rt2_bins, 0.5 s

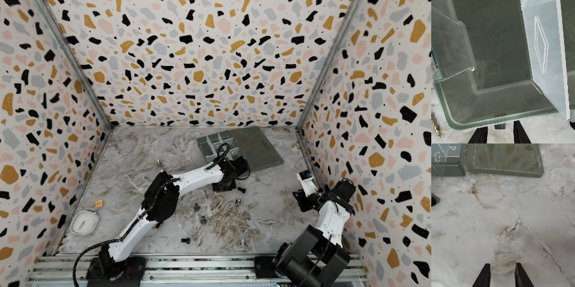R 246 -397 123, 68 24 -69, 33 -94 0, 25. L 322 -92 33, 26 4 -97, 14 -99 0, 25. Camera -131 -47 883, 65 -2 -76, -1 -100 1

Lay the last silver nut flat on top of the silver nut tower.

0 128 128 128 128 128 128 188 128 128 122 128 128 128 190
